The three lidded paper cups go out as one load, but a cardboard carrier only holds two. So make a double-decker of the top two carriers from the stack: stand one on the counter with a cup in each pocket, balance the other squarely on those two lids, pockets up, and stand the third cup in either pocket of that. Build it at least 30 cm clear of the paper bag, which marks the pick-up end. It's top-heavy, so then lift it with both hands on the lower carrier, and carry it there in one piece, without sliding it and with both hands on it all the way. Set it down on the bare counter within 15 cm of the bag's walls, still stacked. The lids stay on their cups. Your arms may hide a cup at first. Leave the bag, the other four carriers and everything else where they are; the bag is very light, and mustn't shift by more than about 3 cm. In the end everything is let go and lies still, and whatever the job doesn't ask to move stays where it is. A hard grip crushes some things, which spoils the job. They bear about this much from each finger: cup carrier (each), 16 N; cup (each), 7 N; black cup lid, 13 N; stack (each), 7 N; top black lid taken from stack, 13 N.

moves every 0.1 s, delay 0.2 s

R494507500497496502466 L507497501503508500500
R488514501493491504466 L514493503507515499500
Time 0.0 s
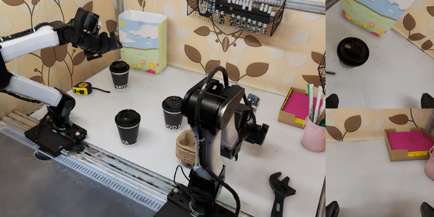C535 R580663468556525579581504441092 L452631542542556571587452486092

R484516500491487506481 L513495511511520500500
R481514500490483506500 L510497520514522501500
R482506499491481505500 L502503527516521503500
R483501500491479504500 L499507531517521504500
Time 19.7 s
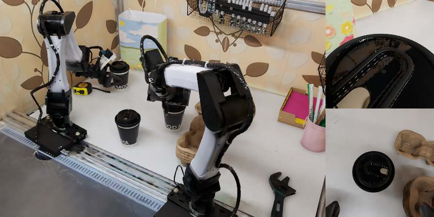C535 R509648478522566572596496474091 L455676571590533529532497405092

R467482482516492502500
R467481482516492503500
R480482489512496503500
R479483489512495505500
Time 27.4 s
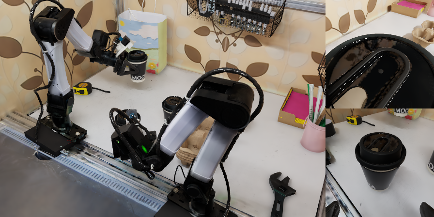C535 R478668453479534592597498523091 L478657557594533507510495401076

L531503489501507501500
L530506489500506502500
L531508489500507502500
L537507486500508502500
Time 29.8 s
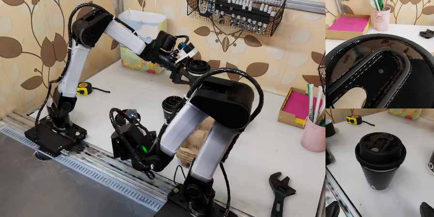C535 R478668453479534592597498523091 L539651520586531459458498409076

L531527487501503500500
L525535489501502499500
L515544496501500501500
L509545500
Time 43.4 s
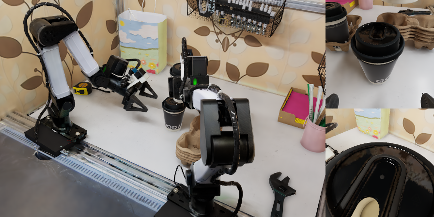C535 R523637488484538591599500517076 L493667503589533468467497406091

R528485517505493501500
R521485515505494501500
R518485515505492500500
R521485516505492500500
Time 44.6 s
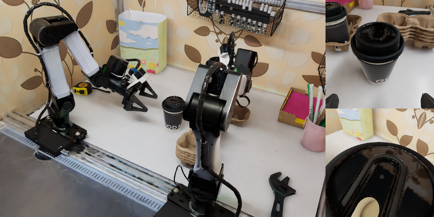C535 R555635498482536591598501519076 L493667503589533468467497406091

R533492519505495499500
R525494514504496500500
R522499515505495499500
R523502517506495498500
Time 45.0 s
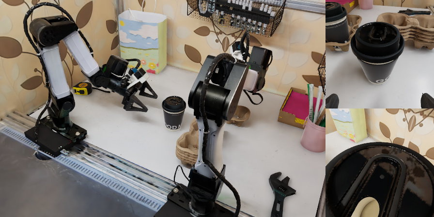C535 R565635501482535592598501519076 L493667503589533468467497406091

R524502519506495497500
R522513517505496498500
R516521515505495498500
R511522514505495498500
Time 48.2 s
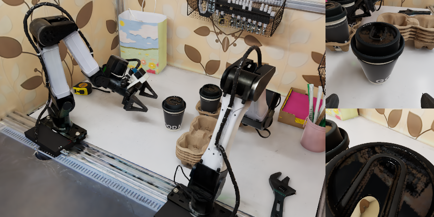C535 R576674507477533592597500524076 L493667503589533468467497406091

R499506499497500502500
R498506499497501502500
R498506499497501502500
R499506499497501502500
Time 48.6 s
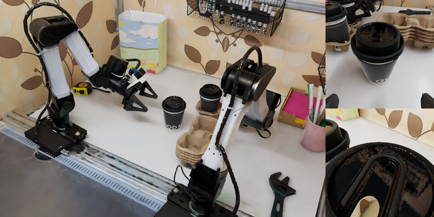C535 R576674507477533592597500524076 L493667503589533468467497406091

R499506499497501502500
R499505499497501502500
R499505499
R502496501501500499500
R505487504504500497500
R506483505506501496516
R508479506507501495516
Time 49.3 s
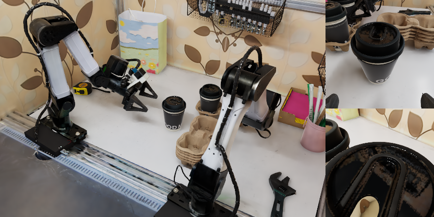C535 R576674507477533592597501525076 L493667503589533468467497406091

R509477504507501495509
R509475502507501494500
R511471496507503494500
R512467490508504494500
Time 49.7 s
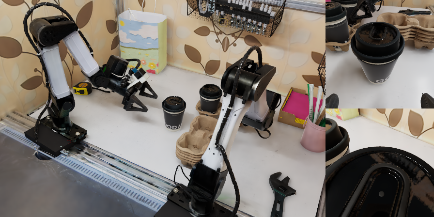C535 R576675507476534591597502524091 L493667503589533468467497406091

R512464477507506494500
R513461467506508495500
R507457463505507496500
R501455464503506497500
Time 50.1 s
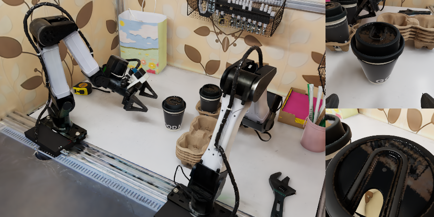C535 R576674500480536591598505520091 L493667503589533468467497406091

R498459473503504497500
R488453472503501496467
R479448469502499496467
R472446466500494493482
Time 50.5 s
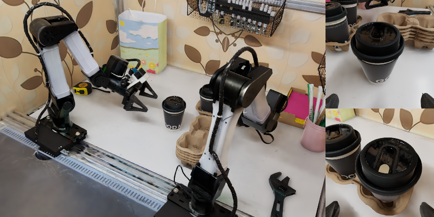C535 R575665490484537591599508514076 L493667503589533468467497406091

R470447466500490491500
R473464469495486491500
R477475473492483491500
R480482476490480490500
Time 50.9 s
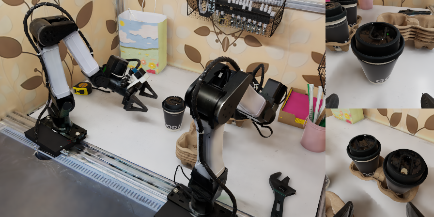C535 R566653480480542588598505519059 L493667503589533468467497406091

R480485476489478490500
R480489476489477490500
R481493475488477490500
R482496474488477488500
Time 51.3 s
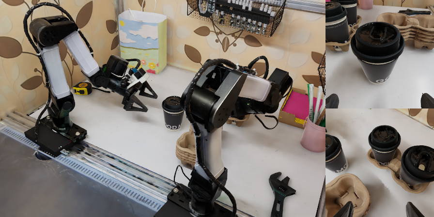C535 R562649474467556576593504537059 L493667503589533468467497406091

R483495475488478487500
R484494476489477485500
R484494477489477485500
R485495476489477484500
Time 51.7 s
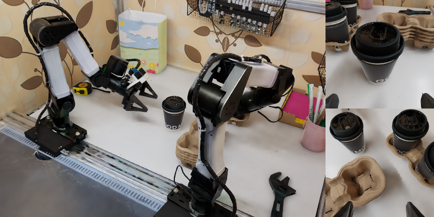C535 R557649468457569559584505555059 L493667503589533468467497406091

R486496476489477484500
R487495479491478485500
R489494482494480486500
R493494486497484488500
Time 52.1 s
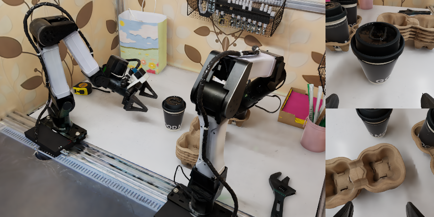C535 R551649462455581538570506572059 L493667503589533468467497406091

R494493490499487489500
R496492493500489490500
R496490495502490491500
R496489496503491491500
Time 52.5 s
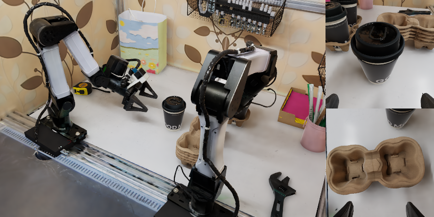C535 R548650458456586524559507580059 L493667503589533468467497406091

R496489496503491491500
R497488497504491491500
R499487499505494493500
R502487500507496494500
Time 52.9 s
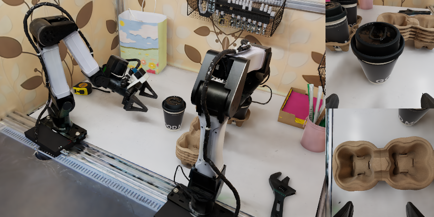C535 R546651456458589517552509585059 L493667503589533468467497406091

R502487502507498495500
R502487502507498495500
R502487502507498495500
R502487503508498496500
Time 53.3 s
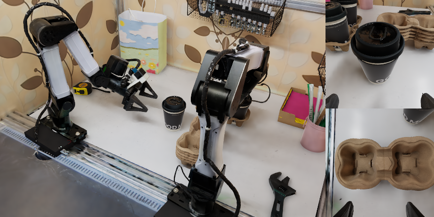C535 R546651456459590515551509586059 L493667503589533468467497406091

R502488503507498496500
R501493503505499498500
R501498502
hold
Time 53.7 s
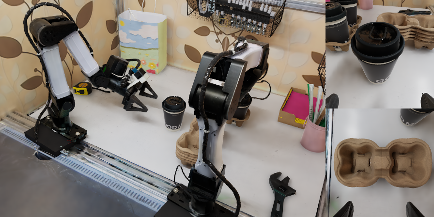C535 R546647456462590520550502587059 L493667503589533468467497406091

hold
hold
hold
hold
hold
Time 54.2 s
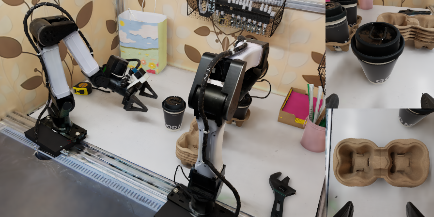C535 R546647456462590520549501587059 L493667503589533468467497406091

hold
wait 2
R501506509502502499500
R503511519506504497500
R498524521505504498500
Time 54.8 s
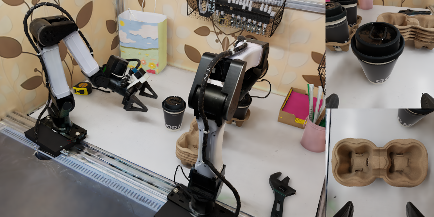C535 R546647457463590521549500587059 L493667503589533468467497406091

R492533520504504498500
R490530517503503499500
R489529514502503500500
R490526512502502500500
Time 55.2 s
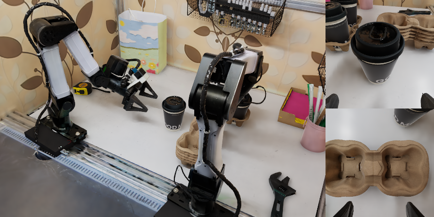C535 R544657460464590523550498587059 L493667503589533468467497406091

R489526508500502500500
R490523506499501501500
R492519506
R493518505
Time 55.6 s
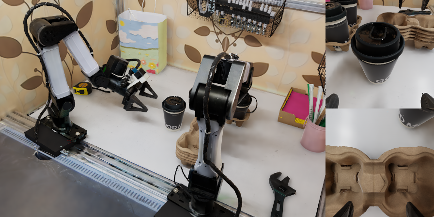C535 R540665462463590523549498587059 L493667503589533468467497406091

R493516503498502501500
R494514503
R496512503
R496512501498501501500
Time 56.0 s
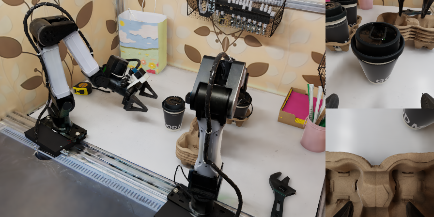C535 R538669462463590523549498587059 L493667503589533468467497406091

R495512501
R495512501497501501500
R496510501497501501500
R497507501
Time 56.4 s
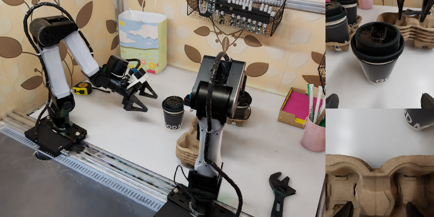C535 R537671462463590522549499587059 L493667503589533468467497406091

R498505500
R498504500
R499504499
R499504499
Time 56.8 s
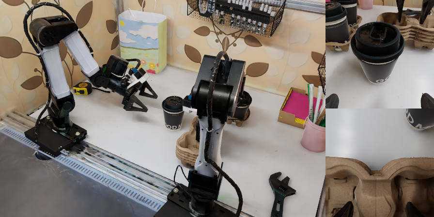C535 R536672463463590522549499587059 L493667503589533468467497406091

R499504499
R499503499
R499502500
hold
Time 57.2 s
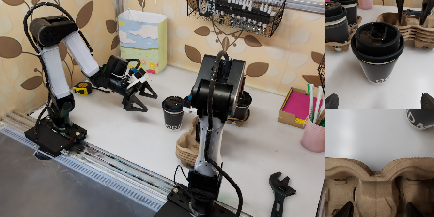C535 R536673462462590521550501587059 L493667503589533468467497406091

hold
hold
hold
R501500499500500500473
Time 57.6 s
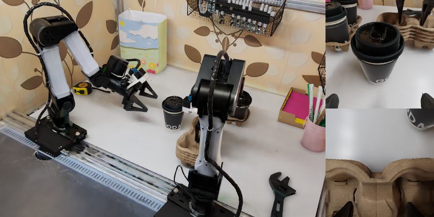C535 R536673463462590521550501586059 L493667503589533468467497406091

R501500499500500500473
R501500499500500500486
hold
hold
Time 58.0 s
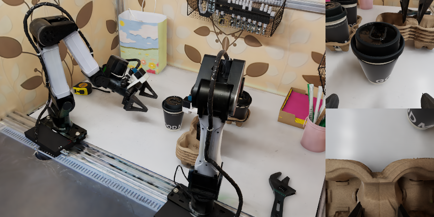C535 R536673462462590521550501586034 L493667503589533468467497406091

hold
R500502500
R500504500
R500505500
R500505500
R500502500
R500499500
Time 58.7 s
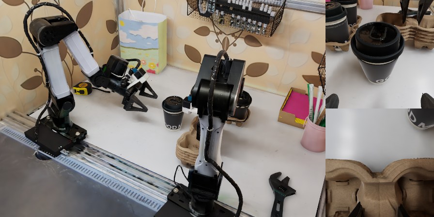C535 R536673462462590521550501586034 L493667503589533468467497406091

R501486500
R501474500
R501455500
R500439501
R500440499
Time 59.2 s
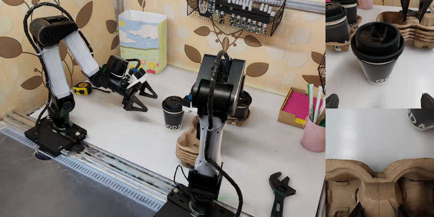C535 R536670463462590519550503586034 L493667503589533468467497406091

R498449494
R497471490
R497484490
R498491493
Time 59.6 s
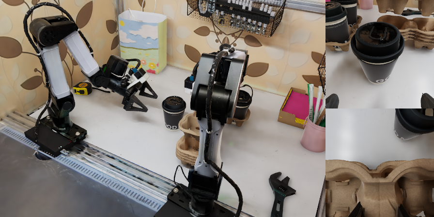C535 R537654464462590522550500586034 L493667503589533468467497406091

R499491497
R500491499
R501491500
R501491501
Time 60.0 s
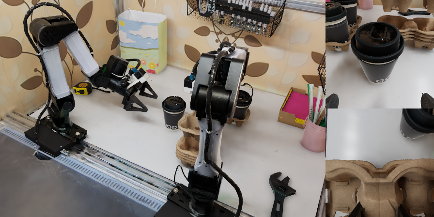C535 R536654462461590519550504586034 L493667503589533468467497406091

R501492502
R500496501
hold
hold
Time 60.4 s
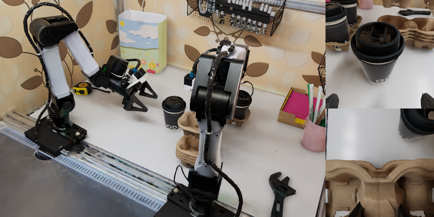C535 R536652463462590521550501586034 L493667503589533468467497406091

hold
R503500504500505500500
R505500508499511500500
R508498514499517499500
R510496519500522499500
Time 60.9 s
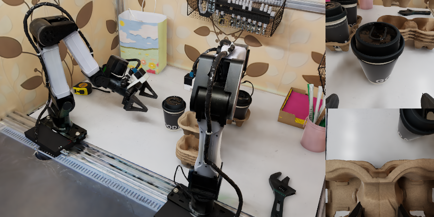C535 R536652463462590521553502585034 L493667503589533468467497406091

R513493524501526498500
R514492527501528499500
R514492528501529498500
R514492529501530499500
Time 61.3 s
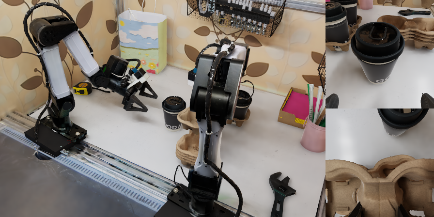C535 R539651467468591527570503571034 L493667503589533468467497406091

R514493529501530499500
R515494529501531499500
R516495530501531499500
R516496531500531499500
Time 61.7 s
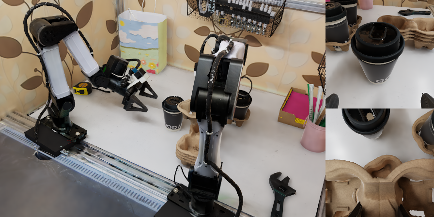C535 R542647472478591535587502549034 L493667503589533468467497406091

R516496531501531499500
R517496531501531498500
R516496530501531498500
R517496530501530498500
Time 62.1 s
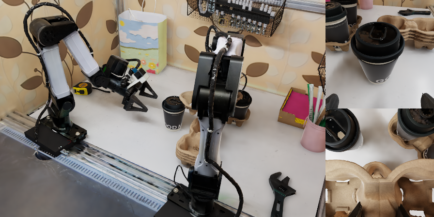C535 R545645478489592538597502523034 L493667503589533468467497406091

R519496533501530498500
R522496536501530498500
R525496541501529498500
R528498543500528498500
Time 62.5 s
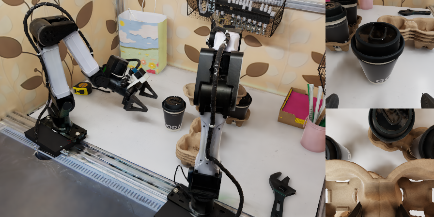C535 R549643485500592539600501496034 L493667503589533468467497406091

R524500536500522498500
R523501536501518498500
R522501537502516498500
R523499541503515497500
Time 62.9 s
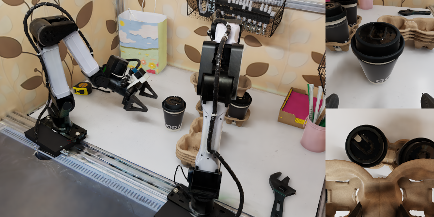C535 R555641496509592538597501475034 L493667503589533468467497406091

R519502532503512497500
R517510526502510497500
R515515521501508498500
R515516524502507498500
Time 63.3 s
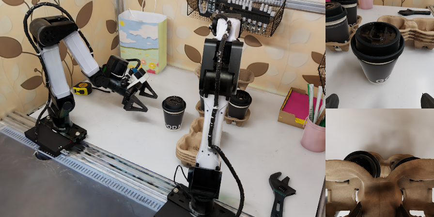C535 R559640506514591539594501465034 L493667503589533468467497406091

R512518519502505498500
R510517514502504497500
R509515511502503497500
R508518508501503497500
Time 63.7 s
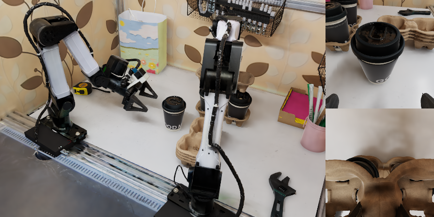C535 R560644509515591538592501462034 L493667503589533468467497406091

R507518507500503498500
R507516507500503498500
R507514507501503497500
R507516507501502497500
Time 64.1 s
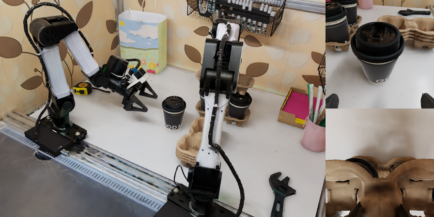C535 R560646508515592537592501461034 L493667503589533468467497406091

R507515506501502497500
R507510507501502498500
R507506508502502497500
R507505508502502497500
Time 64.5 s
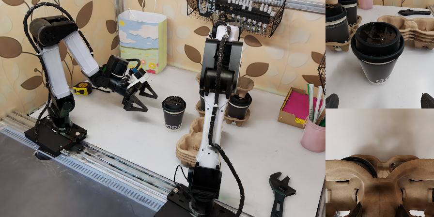C535 R560649508515592536592501461034 L493667503589533468467497406091

R507505508502502497500
R507505508502502497500
R506506507502501498500
R504507505
R502507502
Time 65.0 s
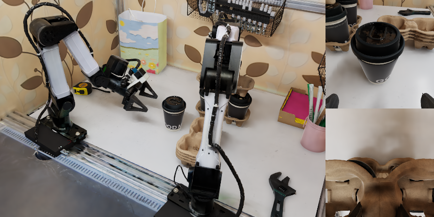C535 R561648510517591538592500460034 L493667503589533468467497406091

R502506501
R501503499
R500502499
hold
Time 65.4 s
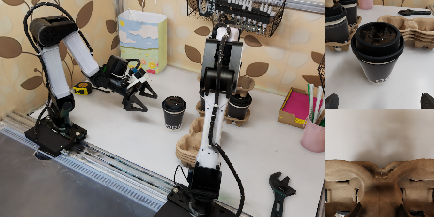C535 R562650510518591538591499459034 L493667503589533468467497406091

hold
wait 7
R499500499499500500524 L505499502501499499500
R499500499499500500524 L511498503502498498500
R500497498500500500514 L520501500502500498500
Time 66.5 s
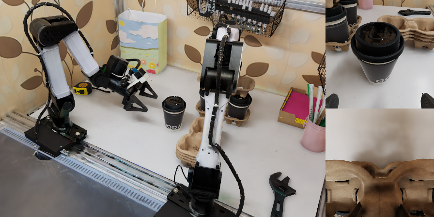C535 R562650510518591538591499459043 L493667503589533468467497406091

R501493498 L528503497501502498500
R500481499504501498500 L534505495501504498500
R499470501508501497500 L536506494501504498500
R498459500514502497500 L535506493501505498500
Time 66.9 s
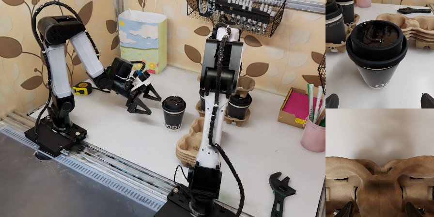C535 R562651509517591537591499459057 L499671501587534465464496407091

R497448499520503497500 L533505492501505498500
R493451487524504500477 L528504492500504498500
R490459479526505502477 L525504492500504498500
R488476472523505504487 L518503494
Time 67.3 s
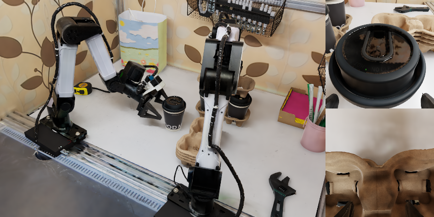C535 R562645506520588544590501457047 L509674497584534459457497410091

R488485474521504506500 L513501497
R489488478520504506500 L510499498
R489491478519503507500 L508499499501500498500
R490491477519503508500 L507499499
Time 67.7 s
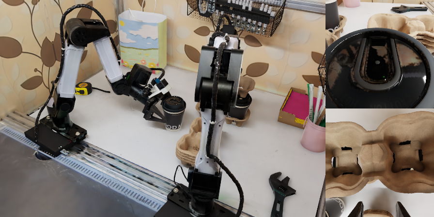C535 R557646492518583553588510454035 L512676496583534457455496411091

R489491476519502508500 L506499499
R492487487517501506500 L505499500
R490487486517500507500 L505498500
R489489484518499508500 L505498501
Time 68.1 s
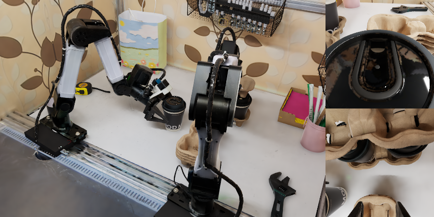C535 R553651480514579559585521451035 L513676495583534456455497411091

R488494477518499509500 L505498500
R491492478522499510500 L504499500
R495490482526498511500 L502500500
R509492495527498512500
